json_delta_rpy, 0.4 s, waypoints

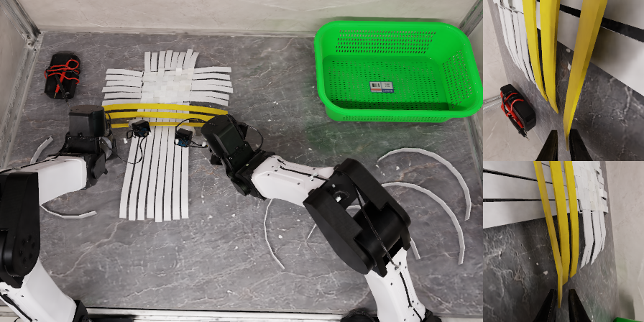R 449 38 35, 78 23 -59, 63 -22 75, 10. L 454 325 29, 71 21 -68, -66 -16 -74, 10. Camera 4 -2 859, 40 -1 -92, 0 -100 1

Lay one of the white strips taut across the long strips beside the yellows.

{"right": {"position": {"x": -5.0, "y": -29.9, "z": 10.8}, "rotation": {"roll": 0.1, "pitch": -0.2, "yaw": -0.9}, "grip": 0.20}, "left": {"position": {"x": -6.3, "y": 23.6, "z": 13.6}, "rotation": {"roll": -0.4, "pitch": -1.2, "yaw": 0.8}, "grip": 0.21}}
